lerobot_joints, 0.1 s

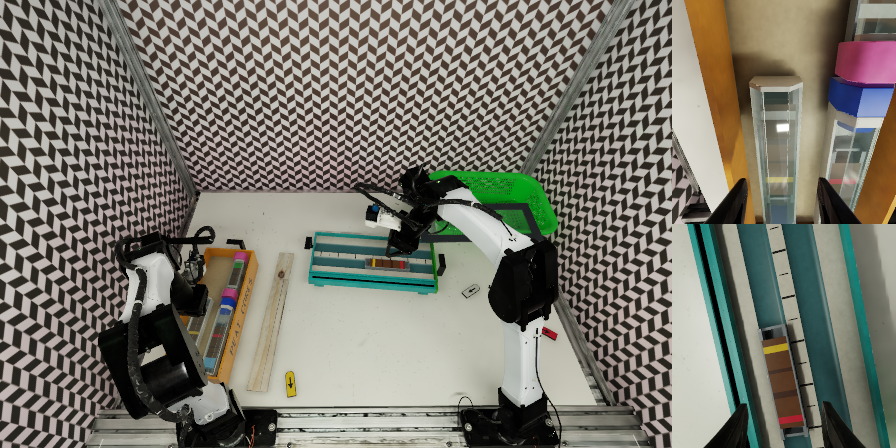R joints 22 120 111 -68 -20 -48, 397 -73 150, 5 40 -92, 96 -29 -8, 45. L joints 28 85 62 -64 2 31, 233 421 108, 4 0 -100, -8 -100 0, 44. Camera -129 80 883, 63 -1 -77, -1 -100 1
{"right_j1.pos": 22.4, "right_j2.pos": 119.9, "right_j3.pos": 111.1, "right_j4.pos": -68.2, "right_j5.pos": -20.4, "right_j6.pos": -47.6, "right_grip.pos": 49, "left_j1.pos": 27.6, "left_j2.pos": 85.5, "left_j3.pos": 62.3, "left_j4.pos": -63.9, "left_j5.pos": 2.2, "left_j6.pos": 31.3, "left_grip.pos": 48}

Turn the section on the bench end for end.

{"right_j1.pos": 24.3, "right_j2.pos": 120.2, "right_j3.pos": 108.1, "right_j4.pos": -65.9, "right_j5.pos": -18.5, "right_j6.pos": -55.8, "right_grip.pos": 48, "left_j1.pos": 27.6, "left_j2.pos": 85.5, "left_j3.pos": 62.3, "left_j4.pos": -63.9, "left_j5.pos": 2.2, "left_j6.pos": 31.3, "left_grip.pos": 48}
